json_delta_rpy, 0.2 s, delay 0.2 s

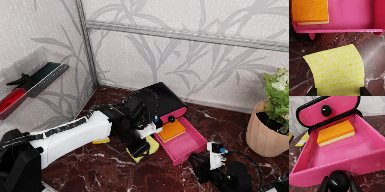R 321 -55 90, 66 71 -26, 63 -70 -33, 31. L 278 142 142, 26 -32 -91, -73 -69 3, 48. Camera -110 29 760, 72 20 -66, 27 -96 0

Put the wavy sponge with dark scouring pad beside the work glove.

{"right": {"grip": 0.00}, "left": {"position": {"x": 8.4, "y": 16.3, "z": -14.6}, "rotation": {"roll": -0.2, "pitch": -0.4, "yaw": -0.3}, "grip": 0.45}}
